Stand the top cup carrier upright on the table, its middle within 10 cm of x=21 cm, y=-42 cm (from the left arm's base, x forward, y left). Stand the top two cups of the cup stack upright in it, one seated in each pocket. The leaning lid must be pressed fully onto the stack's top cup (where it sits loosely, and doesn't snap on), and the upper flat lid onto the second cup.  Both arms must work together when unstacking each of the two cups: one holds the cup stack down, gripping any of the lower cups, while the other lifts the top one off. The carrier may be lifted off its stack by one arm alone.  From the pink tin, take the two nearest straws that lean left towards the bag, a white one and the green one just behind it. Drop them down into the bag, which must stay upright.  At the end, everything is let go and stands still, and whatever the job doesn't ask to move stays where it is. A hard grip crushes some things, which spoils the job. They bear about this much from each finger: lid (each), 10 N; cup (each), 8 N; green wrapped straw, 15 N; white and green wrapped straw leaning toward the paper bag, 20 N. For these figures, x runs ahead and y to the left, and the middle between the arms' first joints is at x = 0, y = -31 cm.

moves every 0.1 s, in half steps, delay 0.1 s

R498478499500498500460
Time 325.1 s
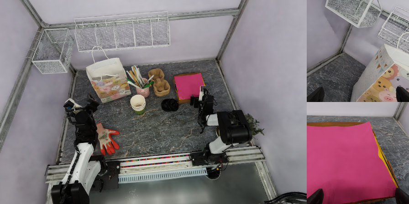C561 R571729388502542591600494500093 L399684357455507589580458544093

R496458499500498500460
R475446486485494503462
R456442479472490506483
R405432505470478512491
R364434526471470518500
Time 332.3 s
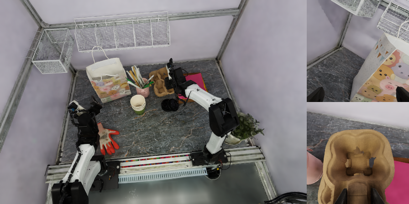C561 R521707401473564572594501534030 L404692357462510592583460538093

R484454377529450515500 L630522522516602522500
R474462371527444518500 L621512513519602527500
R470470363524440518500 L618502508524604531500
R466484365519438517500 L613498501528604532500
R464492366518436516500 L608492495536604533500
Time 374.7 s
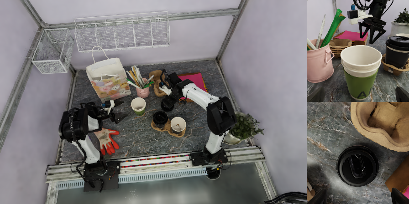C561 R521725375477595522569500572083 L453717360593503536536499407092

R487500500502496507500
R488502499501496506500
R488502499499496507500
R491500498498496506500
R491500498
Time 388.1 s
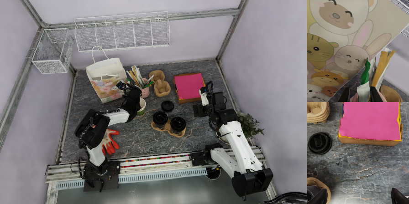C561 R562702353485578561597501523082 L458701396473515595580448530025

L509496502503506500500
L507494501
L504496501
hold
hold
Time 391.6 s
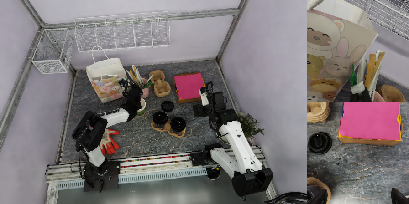C561 R562703352485578561597501523083 L459695395473513595587460530005

L495424486505494506500
L494424488505494506500
L494424488502496507500
L493422489498498509500
L491420493494502511500
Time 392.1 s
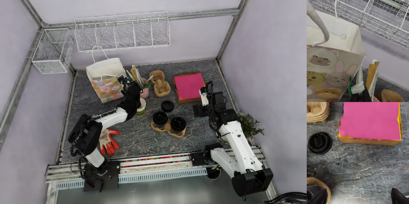C561 R562703352485578561597501523083 L459687393471512595588465532005

L480408500489506511500
L472404506483510512500
L468398516485510506500
L470398520488510503500
L492406514486516499500
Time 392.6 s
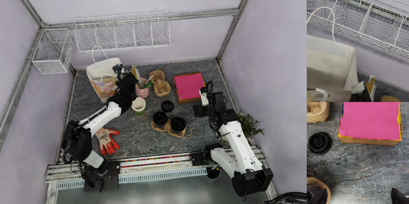C561 R562703352485578561597501523083 L454671396472516595590471532005

L507412508481520498500
L515390504482528501500
L515372504482532507500
L496362512486536515500
L480366520489540524500
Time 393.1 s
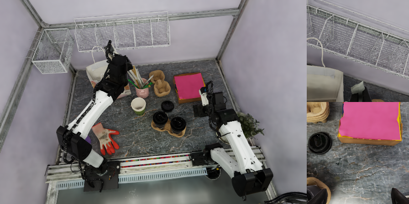C561 R562703352485578561597501523083 L454644399484519597593471521005

L458398525487542533500
L448424528489546537500
L432452529492542537500
L424466530500538533500
L438492521504526524500
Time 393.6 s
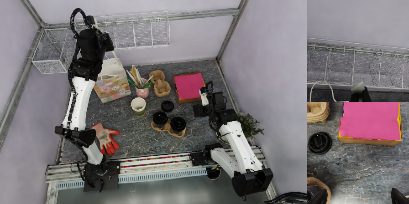C561 R562703352485578561597501523083 L439620407498517598599487504005

L459506511511518516500
L491558515499512507500
L511584519490510503500
L513552510500506500500
L508518503508504499500
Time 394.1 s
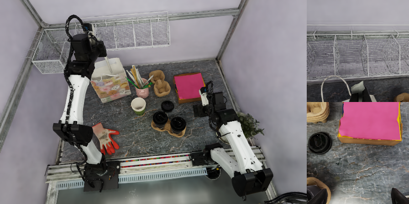C561 R562703352485578561597501523083 L430640413503530595600495498005

L505492496511504499500
L506472489514502498500
L504452485518502499500
L503448487518502499500
L503442487518502499500
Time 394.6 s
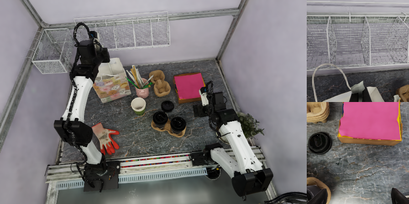C561 R562703352485578561597501523083 L431651415504536593600495498005

L503440487517502498500
L503444487517502498500
L503444487517502498500
L501448488514502498500
L502462491511500499500
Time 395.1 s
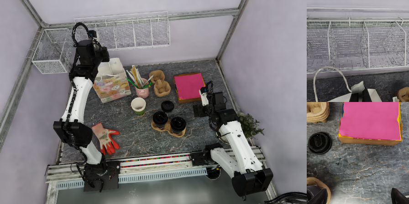C561 R562703352485578561597501523083 L431647414505532595600495497005

L501482498
L500496503
hold
hold
hold
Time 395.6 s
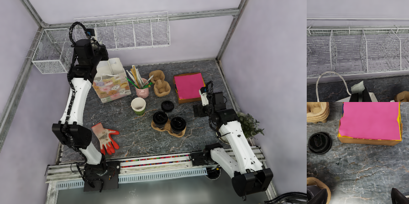C561 R562703352485578561597501523083 L431643413505528596600495496005

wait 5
L499504502
L499504502
L500504503
L500504503
L500506503
L499508502
L500510503
L500508503497500500521
L500508503497500500521
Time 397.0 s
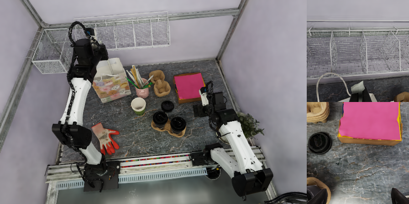C561 R562703352485578561597501523083 L431642413505527596600495496008

L499508502497500500512
L500506500
hold
hold
hold
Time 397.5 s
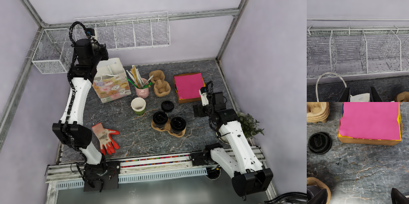C561 R562703352485578561597501523083 L431643413505528596600495496025

hold
L514496488
L529492479
L551484466501492498500
L570474455507486498500
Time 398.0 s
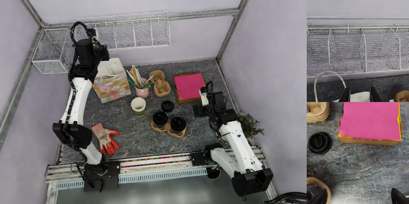C561 R562703352485578561597501523083 L433644413505529596600495496025

L596482435511486496500
L608494422515486494500
L595518419517486491500
L578532426520484487500
L544558433521470476500
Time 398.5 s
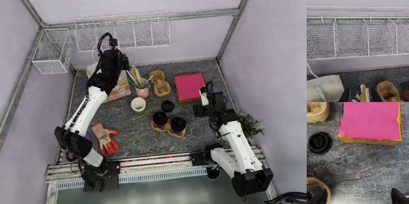C561 R562703352485578561597501523083 L459650400506529596600495496025

L526570437526456467500
L513602437525446458500
L506622436525438451500
L488634443522436449500
L480640454522434449500
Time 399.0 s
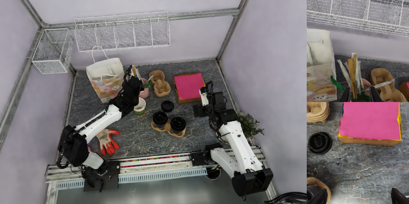C561 R562703352485578561597501523083 L469678386489526596597483516025

L472618491517442455500
L468594521514450463500
L468550548512466474500
L467522563511480483500
L468500551510486490500
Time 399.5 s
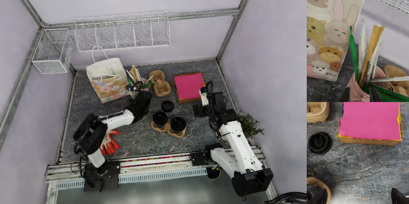C561 R562703352485578561597501523083 L467702387468528591585466540025

L473496532506490495500
L489498511504496498500
L495500506
L498500503
L498502503
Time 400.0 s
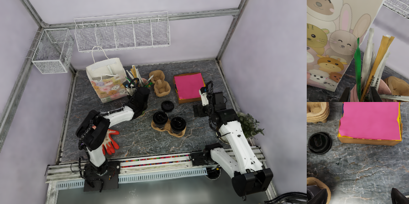C561 R562703352485578561597501523083 L463702392464526590582462543025

L496502502
L496502502
L496500502
L496502502
hold
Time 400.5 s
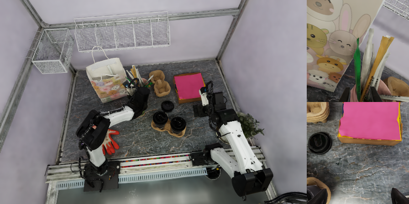C561 R562703352485578561597501523083 L463702392464525590582462543025

hold
hold
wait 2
L495504509
L491508521
L491508528
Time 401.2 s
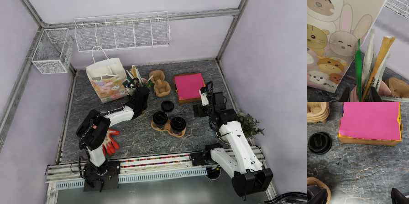C561 R562703352485578561597501523083 L462703393463525590582462544025

L494504531501504498500
L498498532502506497500
L500496530502506497500
L500498526
L499500517501502498500
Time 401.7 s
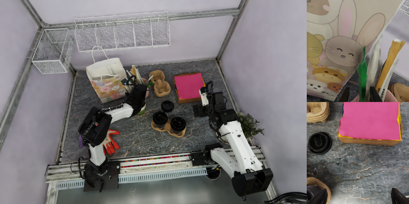C561 R562703352485578561597501523083 L459704398463525589581463544025

L503500510
L505498506
L505496504
L505494504
L505496504
L505496504
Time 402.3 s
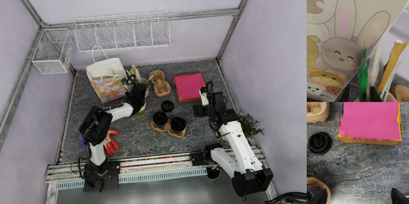C561 R562703352485578561597501523083 L459705400463525589582463544025

L503498502
hold
hold
hold
L500500500500500500482
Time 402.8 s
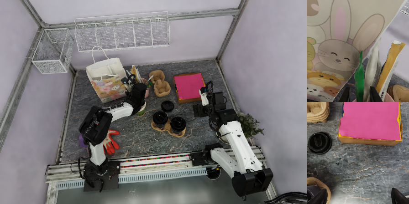C561 R562703352485578561597501523083 L459704400464525590582462544025

L500500500500500500482
L500500500500500500491
hold
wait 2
L501480498502500504500
L505458496504498508500
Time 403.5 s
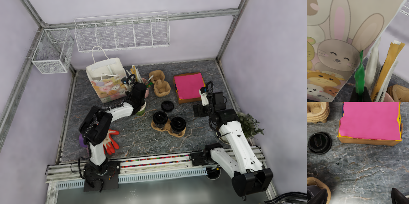C561 R562703352485578561597501523083 L460704400464525590582462543005

L503452492501496516500
L500450487496494525500
L498450483496494525500
L499444479498494522500
L496436476502494517500
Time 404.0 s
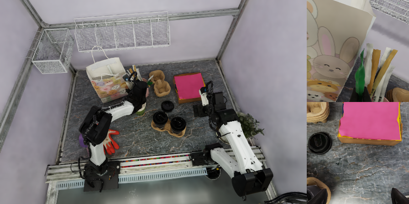C561 R562703352485578561597501523083 L460700401461522589585470544004

L492428474505494514500
L491424475504494511500
L493424477504494511500
L494424475504494511500
L495426474500496513500
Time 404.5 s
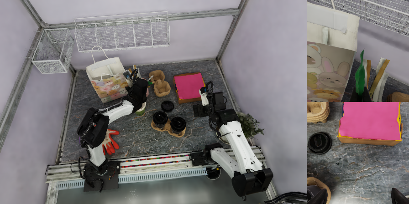C561 R562703352485578561597501523083 L460691399459518589586476545004

L490418470499496514500
L486408469496496515500
L485398471496498512500
L486392472494502511500
L492394474486514512500
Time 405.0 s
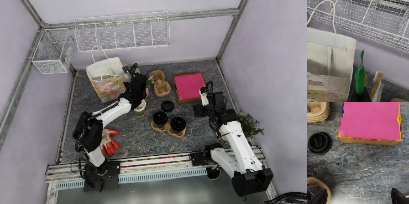C561 R562703352485578561597501523083 L459677398457516589587481545004

L497400475476522514500
L501390486467536513500
L502384494460546512500
L480376503464550510500
L466382504467552507500
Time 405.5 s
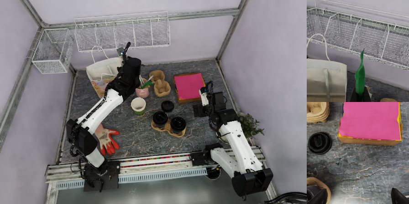C561 R562703352485578561597501523083 L459649398471521593593486533004

L453422515469558511500
L454458527466564514500
L426480537481562518500
L407476539497556518500
L411512530502542517500
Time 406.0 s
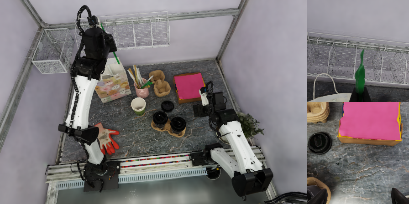C561 R562703352485578561597501523083 L440623405494524597599489509004

L429526526509530515500
L479568517504522508500
L510576503506516502500
L522560492510512500500
L518542486513508500500
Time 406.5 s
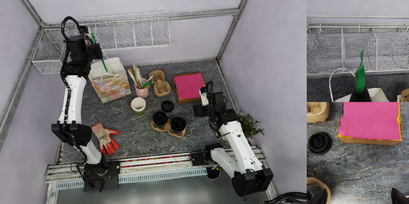C561 R562703352485578561597501523083 L424645412502535594600495500004

L514516488514506498500
L511506489511504499500
L511484489511504499500
L511470486511504499500
L511462486511504499500
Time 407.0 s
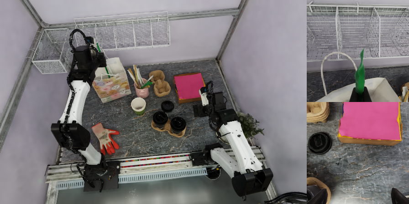C561 R562703352485578561597501523083 L425656412503537593600495499004

L511462486511504499500
L512464484511504499500
L511464483511504499500
L508468486511502499500
L507480491506502499500
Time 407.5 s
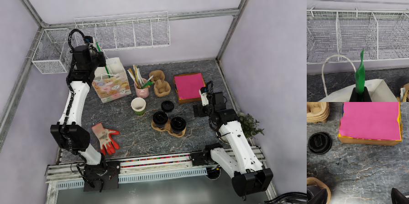C561 R562703352485578561597501523083 L425653411504534594600495498004

L506496499
L505512504
L503514502
L502512504
L500512503
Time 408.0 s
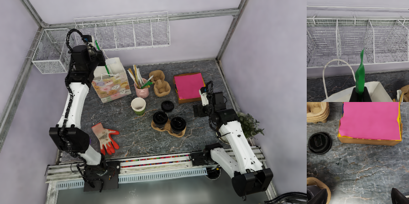C561 R562703352485578561597501523083 L426650410505531595600495497004

L500512503
L499512504
L499512504
L499512504
L500510503
L499506502
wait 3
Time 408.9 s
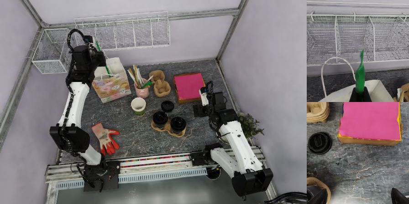C561 R562703352485578561597501523083 L426652410505532594600495497004

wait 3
L500496500503500500526
L500496500503500500526
L500496500503500500515
hold
hold
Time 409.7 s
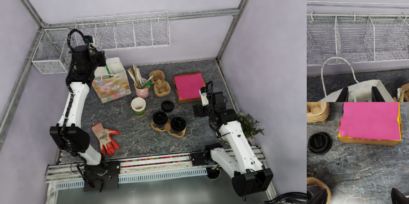C561 R562703352485578561597501523083 L426652410505533594600495497029

hold
hold
hold
L499490484
L499480469497500500500
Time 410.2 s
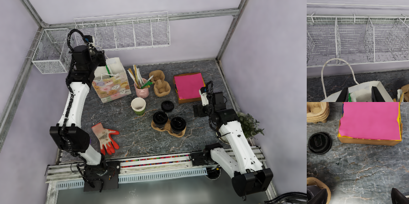C561 R562703352485578561597501523083 L426651410505532595600495497029

L499468439494500501500
L499454410493500499500
L498444388
L499450378
L498468392494500501500
